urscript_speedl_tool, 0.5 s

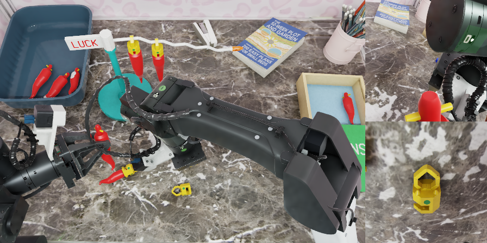R 17 634 245, 22 97 9, -35 0 94, 45. L -161 529 226, 84 15 52, 52 -46 -72, 26. Camera 716, 0 89 46, 100 0 0

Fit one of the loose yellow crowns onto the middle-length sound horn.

speedl(in_tool([0.025, 0.003, 0.069, -0.03, 0.02, 0.01]), a=5) # right
rq_move(123) # right
speedl(in_tool([0.000, 0.000, 0.000, 0.00, 0.00, 0.00]), a=5) # left
rq_move(255) # left
